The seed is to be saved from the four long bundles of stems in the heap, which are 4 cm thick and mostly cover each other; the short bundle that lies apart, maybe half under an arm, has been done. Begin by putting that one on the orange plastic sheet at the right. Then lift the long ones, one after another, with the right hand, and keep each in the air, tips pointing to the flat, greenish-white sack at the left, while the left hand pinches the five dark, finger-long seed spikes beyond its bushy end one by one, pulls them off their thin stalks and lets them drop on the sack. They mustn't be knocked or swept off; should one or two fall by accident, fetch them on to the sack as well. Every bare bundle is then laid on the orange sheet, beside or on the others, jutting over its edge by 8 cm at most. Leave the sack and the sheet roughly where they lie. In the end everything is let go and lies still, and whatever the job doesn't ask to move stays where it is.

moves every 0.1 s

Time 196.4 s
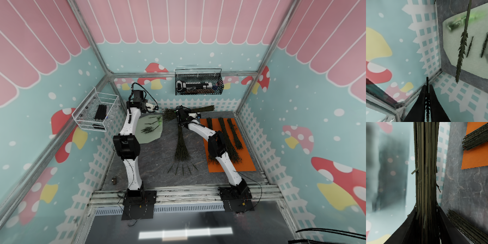C551 R521678427538532587511592461037 L428661424486565574483573433006

L495522493490498493496
L495523494490498492496
L493526494490497492496
L493530495489497492496
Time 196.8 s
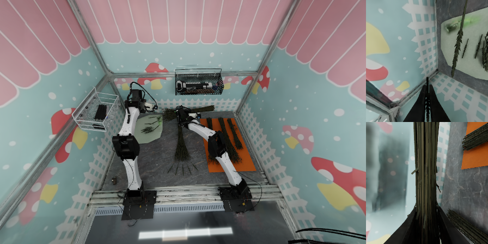C551 R521678427538532587511592461037 L427661422487568572491571430006

L493532495488498492496
L495530497489499493496
L497528498490500495496
L499526498491501497496
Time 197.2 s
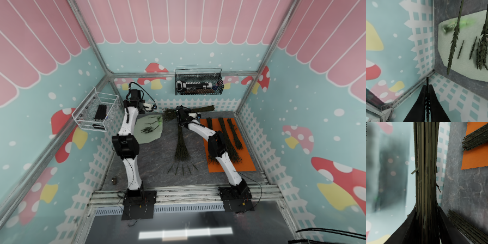C551 R521678427538532587511592462037 L426663421488571569496569428006

L500524499492501497496
L499524500493502498496
L500523500493502498496
L499521500494502498496
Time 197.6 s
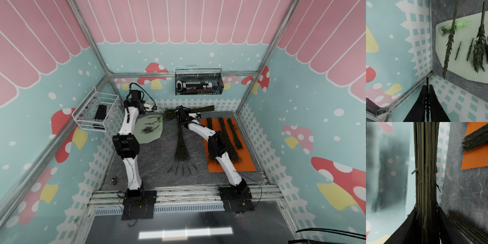C551 R521678427538532587511592462037 L426666421490574566497566425006

L499514499495501499496
L499505499
L500498500
R500502501 L500496500
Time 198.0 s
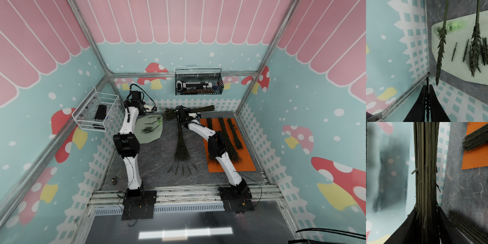C551 R521678427538531587511592462037 L426669421491577564498564423006

R500503501 L500498500
R500503501
R500502500
hold
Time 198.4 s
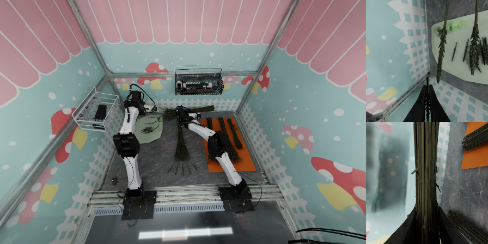C551 R521678427538532587511592462037 L426669421491577564497564423006

hold
hold
L500499500501500500535
L500499500501500500535
